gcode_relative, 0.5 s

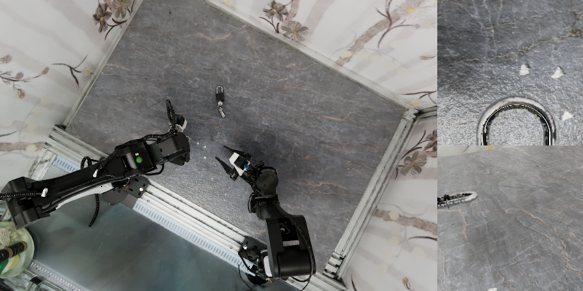R 256 19 82, 13 98 -14, 98 -15 -10, 44. L 205 147 95, 28 -22 -93, 20 -94 28, 37. Camera 234 31 920, 5 2 -100, 48 -87 1

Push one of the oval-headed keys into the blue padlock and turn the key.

T1 G91 G1 X1.6 Y1.1 Z-13.9 A-0.4 B-3.1 C1.9 S44.5
T2 G91 G1 X2.1 Y2.4 Z-10.5 A4.9 B1.1 C0.4 S24.8
